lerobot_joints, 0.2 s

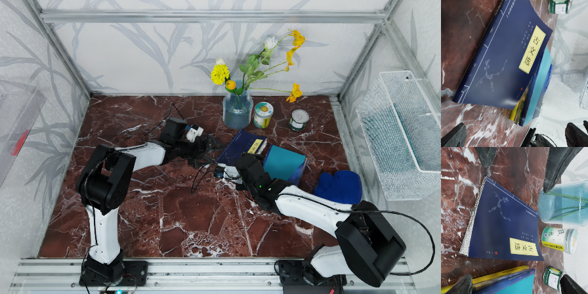R joints 42 83 41 -2 23 -55, 327 -104 118, 76 15 -63, 65 -15 75, 74. L joints -23 119 70 4 49 -55, 394 -1 77, 12 -87 -48, 10 -47 88, 89. Camera -92 -20 921, 52 0 -85, 0 -100 0
{"right_j1.pos": 41.7, "right_j2.pos": 83.4, "right_j3.pos": 41.2, "right_j4.pos": -1.5, "right_j5.pos": 22.7, "right_j6.pos": -54.8, "right_grip.pos": 79, "left_j1.pos": -22.7, "left_j2.pos": 119.4, "left_j3.pos": 69.7, "left_j4.pos": 4.0, "left_j5.pos": 48.7, "left_j6.pos": -54.7, "left_grip.pos": 96}

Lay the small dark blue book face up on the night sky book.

{"right_j1.pos": 50.6, "right_j2.pos": 91.0, "right_j3.pos": 39.2, "right_j4.pos": 3.2, "right_j5.pos": 39.9, "right_j6.pos": -53.2, "right_grip.pos": 80, "left_j1.pos": -20.0, "left_j2.pos": 127.6, "left_j3.pos": 78.3, "left_j4.pos": 1.3, "left_j5.pos": 59.4, "left_j6.pos": -47.9, "left_grip.pos": 97}
